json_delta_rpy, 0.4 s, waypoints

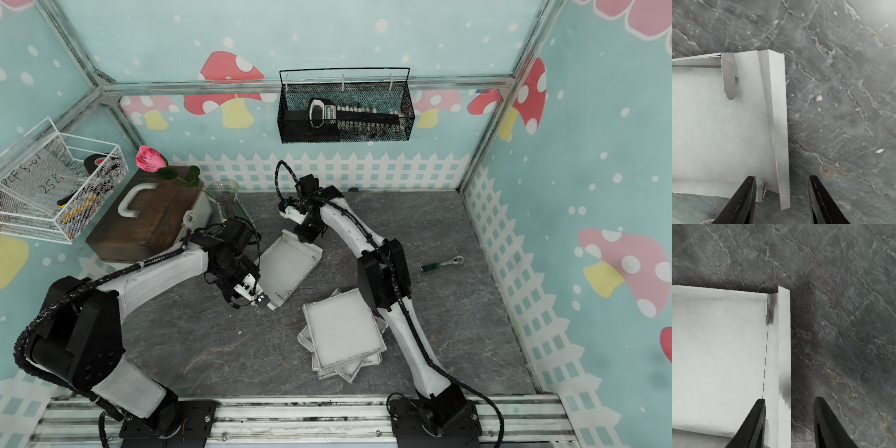R 481 20 66, 20 34 -92, 86 -51 -1, 34. L 304 167 64, 12 -11 -99, -73 66 -16, 35. Camera -53 -79 796, 62 0 -78, 0 -100 0

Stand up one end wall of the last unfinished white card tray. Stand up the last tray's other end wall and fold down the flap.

{"right": {"position": {"x": -0.3, "y": 9.0, "z": -4.6}, "rotation": {"roll": 0.4, "pitch": -0.9, "yaw": 1.5}, "grip": 0.37}, "left": {"position": {"x": -1.8, "y": -7.6, "z": -9.0}, "rotation": {"roll": 0.5, "pitch": 0.0, "yaw": 2.3}}}
